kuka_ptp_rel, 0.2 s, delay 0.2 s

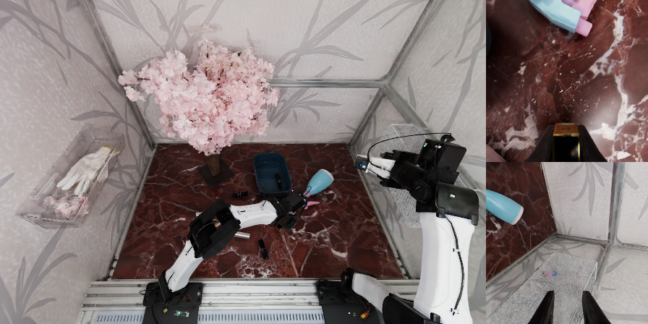R joints -15 64 91 -59 -7 -91, 294 -363 401, 84 -10 -53, 52 -13 84, 30. L joints -59 125 89 -27 -4 -13, 273 -133 33, 30 -35 -89, -72 -69 3, 22. Camera -107 69 889, 63 -1 -78, -1 -100 1

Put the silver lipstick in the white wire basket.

R: PTP_REL {A1 10.59, A2 -1.52, A3 -6.64, A4 1.24, A5 1.26, A6 9.21}
R: GRIP(34.8)
L: PTP_REL {A1 4.26, A2 4.40, A3 8.92, A4 -1.79, A5 -4.64, A6 -5.55}
L: GRIP(0.4)
